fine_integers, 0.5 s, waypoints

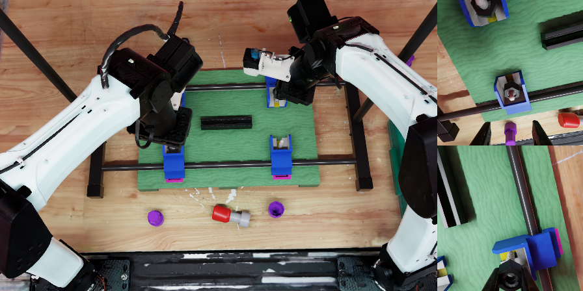R 368 -107 84, 9 34 -94, 97 -25 0, 22. L 256 121 122, 1 0 -100, -24 -97 0, 37. Camera -7 3 846, 32 3 -95, -1 -100 -3
36802,-10653,8419,-22888,-17728,-4211,2152,25603,12135,12208,31157,-3845,151,3689

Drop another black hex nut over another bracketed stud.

36946,-10588,7894,-22885,-17711,-4111,1040,25600,12138,12209,31147,-3861,151,3792
